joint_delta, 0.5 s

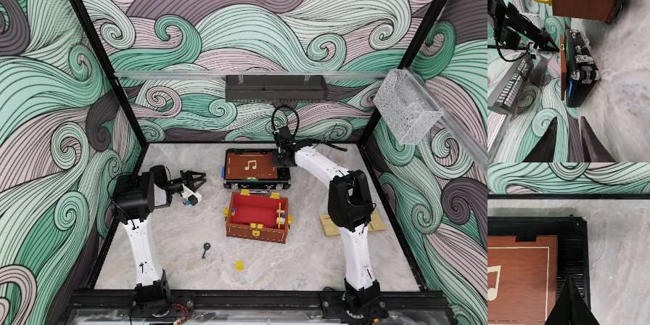R joints 24 128 108 -40 13 20, 523 -118 112, 56 -1 -83, -1 -100 1, 0. L joints 10 129 58 49 73 108, 458 219 77, 43 -90 -10, -9 7 -99, 33. Camera -139 40 871, 65 1 -76, 0 -100 0

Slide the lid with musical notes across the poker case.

L499516520517565509501
